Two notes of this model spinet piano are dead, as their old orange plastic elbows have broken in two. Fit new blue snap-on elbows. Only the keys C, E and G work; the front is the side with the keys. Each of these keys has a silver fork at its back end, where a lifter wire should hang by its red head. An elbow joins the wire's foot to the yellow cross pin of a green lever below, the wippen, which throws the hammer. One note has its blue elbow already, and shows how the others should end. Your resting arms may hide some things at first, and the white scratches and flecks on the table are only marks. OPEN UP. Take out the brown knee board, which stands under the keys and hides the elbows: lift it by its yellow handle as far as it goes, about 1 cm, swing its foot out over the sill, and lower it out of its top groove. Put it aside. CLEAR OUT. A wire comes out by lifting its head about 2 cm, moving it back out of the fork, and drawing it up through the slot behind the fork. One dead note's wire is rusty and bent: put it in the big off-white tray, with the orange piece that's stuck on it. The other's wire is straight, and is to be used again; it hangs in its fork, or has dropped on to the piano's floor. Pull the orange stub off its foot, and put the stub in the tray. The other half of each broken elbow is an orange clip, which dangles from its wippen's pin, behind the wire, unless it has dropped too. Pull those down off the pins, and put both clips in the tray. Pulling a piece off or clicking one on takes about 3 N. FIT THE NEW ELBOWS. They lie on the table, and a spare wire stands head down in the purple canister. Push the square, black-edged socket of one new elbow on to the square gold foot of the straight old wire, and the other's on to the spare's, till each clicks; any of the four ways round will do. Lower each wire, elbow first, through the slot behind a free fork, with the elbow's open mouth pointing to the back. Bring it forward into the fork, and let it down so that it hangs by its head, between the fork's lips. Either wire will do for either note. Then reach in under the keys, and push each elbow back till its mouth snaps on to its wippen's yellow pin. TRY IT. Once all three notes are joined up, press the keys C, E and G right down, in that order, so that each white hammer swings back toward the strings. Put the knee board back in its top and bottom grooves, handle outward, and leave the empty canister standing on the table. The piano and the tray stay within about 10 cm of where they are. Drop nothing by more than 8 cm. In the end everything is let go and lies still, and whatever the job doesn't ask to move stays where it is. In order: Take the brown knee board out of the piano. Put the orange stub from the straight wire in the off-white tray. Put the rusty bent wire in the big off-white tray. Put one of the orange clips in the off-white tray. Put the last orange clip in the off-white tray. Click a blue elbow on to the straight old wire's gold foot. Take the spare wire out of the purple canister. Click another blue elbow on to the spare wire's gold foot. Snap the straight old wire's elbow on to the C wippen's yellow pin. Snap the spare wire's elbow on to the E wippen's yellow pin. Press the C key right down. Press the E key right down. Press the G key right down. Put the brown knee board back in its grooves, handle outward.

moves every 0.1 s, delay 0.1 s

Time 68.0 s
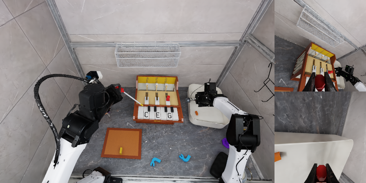C548 R606697405498579562492438578016 L478605352527525593580441493017

R505524496497499499490
R505522495497499499490
R505519494497499499490
R505516494497499499490
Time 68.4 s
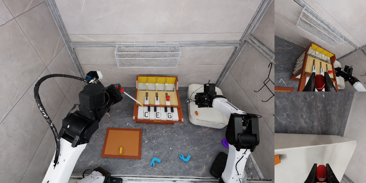C548 R606700405498579561492439579016 L478605352527525593580441493017

R504515494497499499490
R504515494497499499490
R504515494497499499490
R504513494497499499490
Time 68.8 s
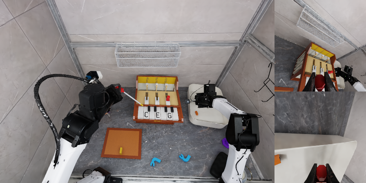C548 R606701405498579561492439579016 L478605352527525593580441493017

R502509496
R500503499
hold
hold
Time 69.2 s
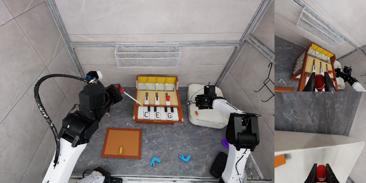C548 R608704404498581559491441580016 L478605352527525593580441493017

hold
R499499500500500501522
R499499500500500501522
R499499500500500501518
hold
